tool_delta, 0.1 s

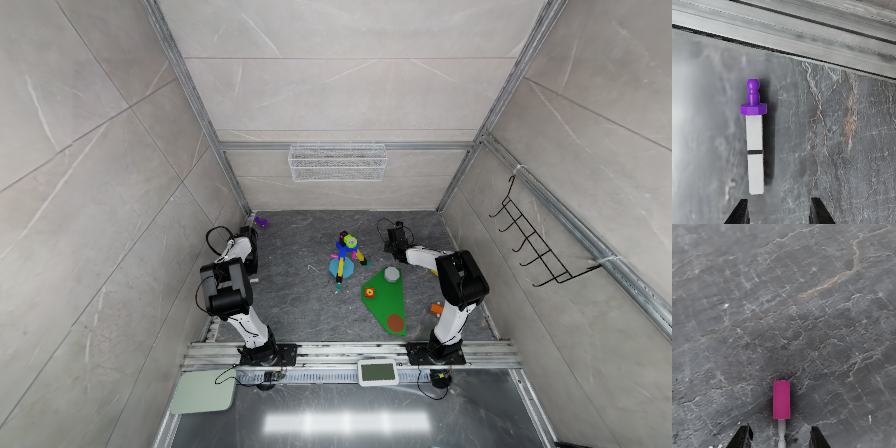R 285 841 584, 13 71 69, 98 0 -19, 34. L -386 832 431, -32 95 0, -21 -7 97, 33. Camera 910, 0 76 65, 100 0 0

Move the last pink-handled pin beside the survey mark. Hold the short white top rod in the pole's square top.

R500500500500500500499 L499485502508500501499
